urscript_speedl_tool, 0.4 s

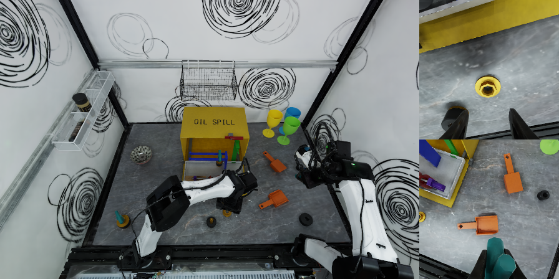R 373 670 367, -17 89 43, 93 0 36, 21. L 92 839 300, 1 100 -1, 97 -1 -25, 47. Camera 901, 1 77 64, 100 -1 0

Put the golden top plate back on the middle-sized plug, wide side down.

speedl(in_tool([0.000, 0.000, 0.000, 0.00, 0.00, 0.00]), a=5) # right
rq_move(230) # right
speedl(in_tool([0.006, 0.000, 0.049, -0.01, 0.01, 0.01]), a=5) # left
rq_move(123) # left
